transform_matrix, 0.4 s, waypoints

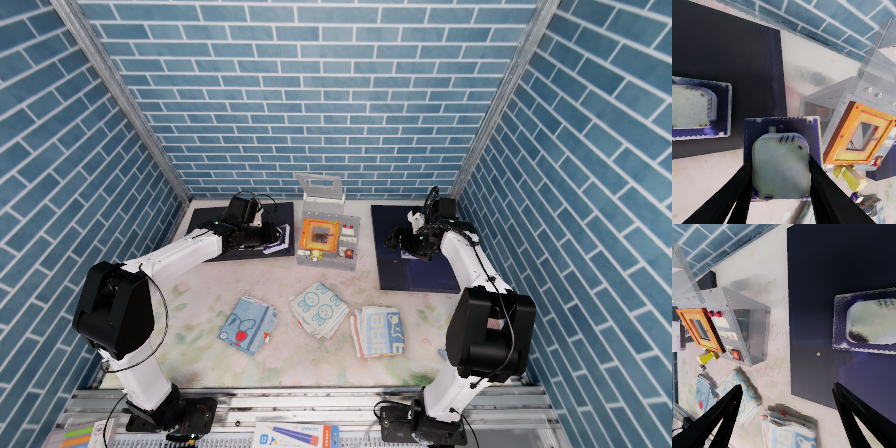R 431 -278 145, 41 42 -81, 2 -89 -45, 93. L 473 131 124, 57 -28 -77, 8 -92 39, 51. Camera -30 -91 800, 64 1 -77, 3 -100 1
right matrix: 0.910 0.024 0.415 0.431 -0.167 -0.893 0.419 -0.278 0.380 -0.450 -0.808 0.145; gripper: 0.093
left matrix: 0.818 0.080 0.570 0.473 0.282 -0.919 -0.276 0.131 0.501 0.387 -0.774 0.124; gripper: 0.051

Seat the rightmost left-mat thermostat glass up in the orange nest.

right matrix: 0.846 0.126 0.518 0.431 -0.250 -0.764 0.595 -0.241 0.471 -0.632 -0.615 0.214; gripper: 0.094
left matrix: 0.776 -0.005 0.631 0.457 0.389 -0.784 -0.483 0.127 0.497 0.620 -0.607 0.174; gripper: 0.010
